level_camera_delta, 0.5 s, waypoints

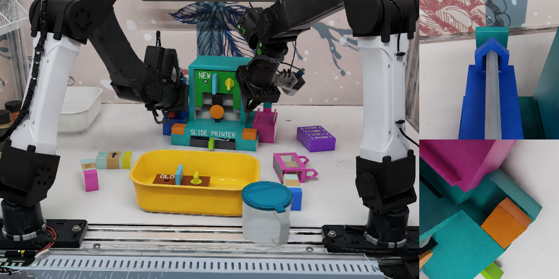R 92 352 1073, -20 88 43, 33 47 -82, 0. L -90 372 1206, 19 37 91, 98 0 -20, 49. Camera 467, 0 37 93, 100 0 0

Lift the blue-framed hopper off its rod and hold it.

R500500500500500500500 L500501500500500500471
